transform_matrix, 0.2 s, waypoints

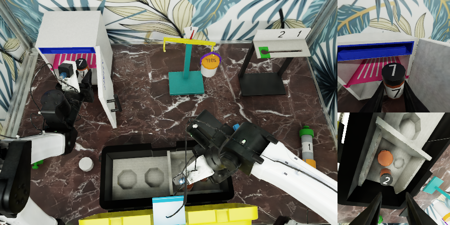R 192 -105 158, 15 14 -98, 83 52 20, 48. L 486 263 165, 99 -14 -8, -14 -99 -1, 37. Camera -3 -2 843, 45 0 -89, -1 -100 0
right matrix: -0.533 0.832 0.153 0.192 0.846 0.516 0.137 -0.105 0.035 0.202 -0.979 0.158; gripper: 0.048
left matrix: 0.081 -0.145 0.986 0.486 -0.021 -0.989 -0.144 0.263 0.996 -0.009 -0.083 0.165; gripper: 0.037

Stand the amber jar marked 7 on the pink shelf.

right matrix: -0.539 0.834 0.119 0.184 0.841 0.527 0.122 -0.108 0.039 0.166 -0.985 0.150
left gripper: 0.026
